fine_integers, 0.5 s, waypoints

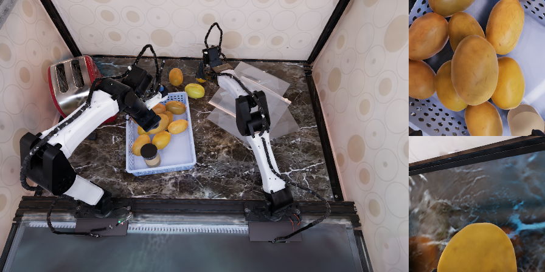R 621 -43 49, 64 28 -72, 1 -93 -36, 48. L 290 152 177, 26 -14 -96, -72 -69 -10, 81. Camera -180 -44 940, 46 -1 -89, 1 -100 2
62076,-4288,4872,-26252,1633,-9475,4824,29014,15249,17666,28303,-12328,4629,8120

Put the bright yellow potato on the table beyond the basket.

62175,-4478,4576,-26277,1720,-9544,584,29008,15251,17664,28303,-12328,4625,8218
